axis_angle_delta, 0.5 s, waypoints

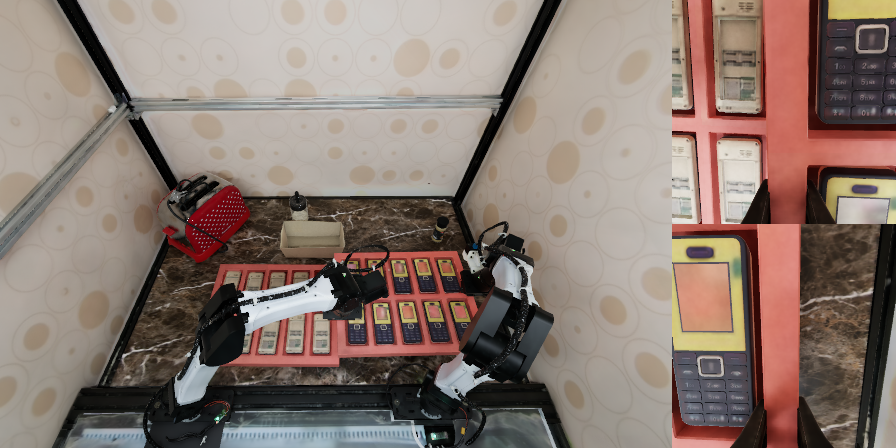R 281 -456 89, 26 4 -97, 1 -100 -4, 21. L 218 -75 92, 29 4 -96, 2 -100 -4, 22. Camera -129 -55 885, 64 -1 -77, -1 -100 0

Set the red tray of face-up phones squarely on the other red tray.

right position: -0.6 20.3 -0.4; rotation: -0.24 -0.26 -0.94 2.0; gripper: 1.0
left position: 0.3 20.2 -0.8; rotation: -0.37 0.30 -0.88 1.1; gripper: 0.9
